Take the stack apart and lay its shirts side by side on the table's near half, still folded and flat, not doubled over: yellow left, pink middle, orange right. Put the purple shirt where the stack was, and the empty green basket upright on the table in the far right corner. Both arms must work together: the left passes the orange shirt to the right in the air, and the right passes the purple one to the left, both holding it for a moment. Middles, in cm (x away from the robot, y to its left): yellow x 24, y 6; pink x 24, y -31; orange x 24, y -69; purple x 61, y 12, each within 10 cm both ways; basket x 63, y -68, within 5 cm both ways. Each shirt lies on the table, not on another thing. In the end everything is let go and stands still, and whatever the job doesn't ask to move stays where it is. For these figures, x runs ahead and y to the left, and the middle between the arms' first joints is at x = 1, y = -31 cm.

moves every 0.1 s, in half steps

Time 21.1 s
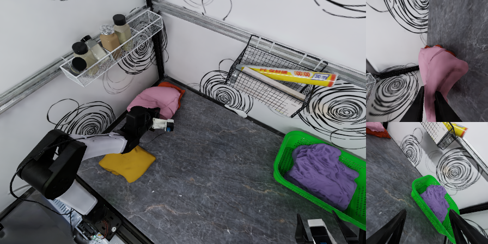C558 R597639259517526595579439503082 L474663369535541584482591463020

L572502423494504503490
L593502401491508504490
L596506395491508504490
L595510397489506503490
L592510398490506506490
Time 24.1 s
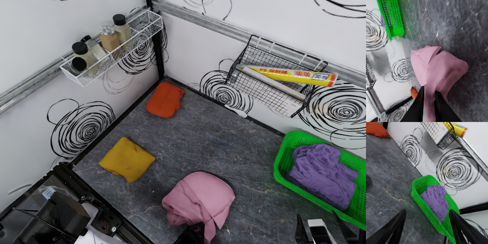C558 R597639259517526595579439503082 L518672253556559558458581458020

L495516502
L496514500
L496510500
L498508499
L498506499
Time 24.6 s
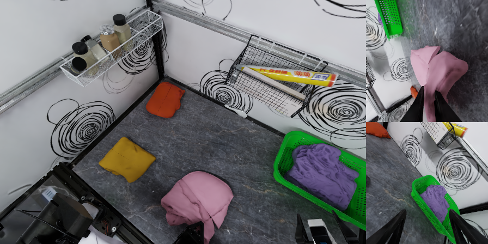C558 R597639259517526595579439503082 L517673253554560559457580458020

L499506497
L499506497
L499504497
L499504497
L499504497
L499504497
L499504497
L499504497
L501504498
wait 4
L493518492492502507514
L485534485485502515507
L471546482478500524540
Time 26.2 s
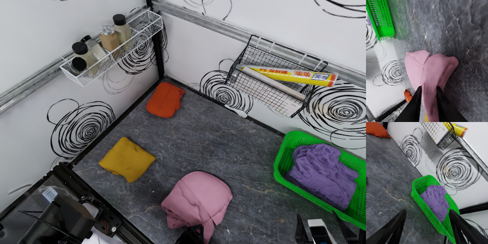C558 R597639259517526595579439503082 L516679249552569551453573450036

L460540490484500533532
L446496498491500541522
L438456505496500548500
L474392513501504528500
L509342525504506505500
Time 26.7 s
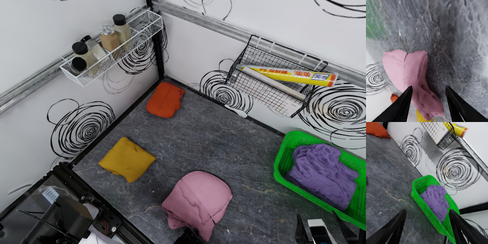C558 R597639259517526595579439503082 L509679244534586538440551438064

L501344581509506496500
L482366629514506496500
L458416673520504502496
L451454685521502503500
L449474684522504505495
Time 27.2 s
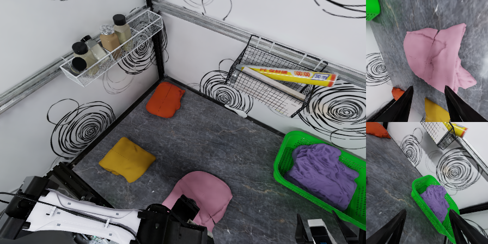C558 R597639259517526595579439503082 L505663268534587536447549431060

L454472680521506503500
L458466680521506500500
L458462680519506499500
L456466679521504500495
L453468677521504503495
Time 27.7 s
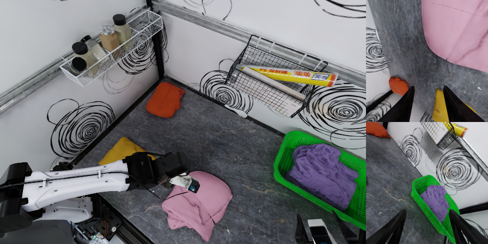C558 R597639259517526595579439503082 L496663300530588538455548425056

L449472677520502504495
L446474678518500508500
L450474682518500508500
L455466685520500509500
L454468684521498507495
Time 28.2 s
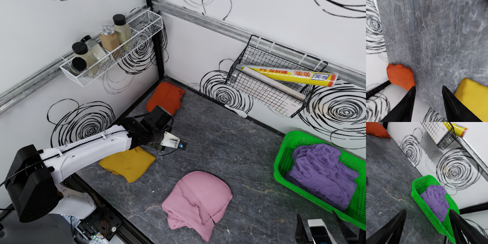C558 R597639259517526595579439503082 L483664338525588540465547419051

L453472682520498509495
L455490669520500509500
L461502659522502510500
L466516629519504511500
L470522609518504512500
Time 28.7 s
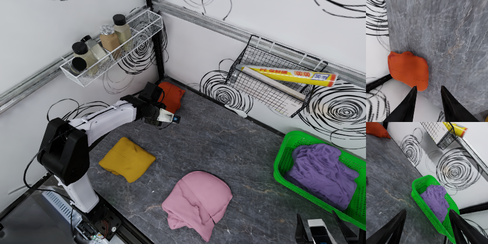C558 R597639259517526595579439503082 L476670366523588542472548417047

L475510580517506514500
L478496561517506514500
L482480545517506514500
L484472537518506512500
L483470532517506514500
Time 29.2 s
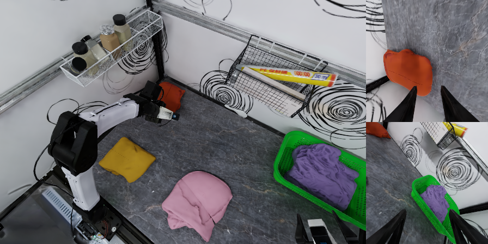C558 R597639259517526595579439503082 L476675371523588542472548417047

L482472529517504514500
L480474528516504513500
L480474528516504513500
L481476526516502513500
L482480520512502511500
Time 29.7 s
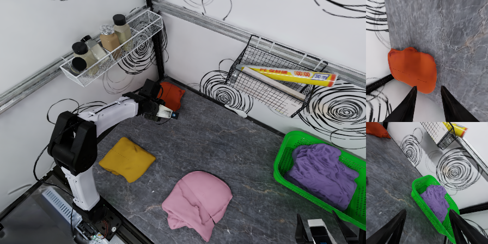C558 R597639259517526595579439503082 L475673374522587545469550419047

L487488511509500509500
L493490505504500505500
L496492503
L499492502
L500494500
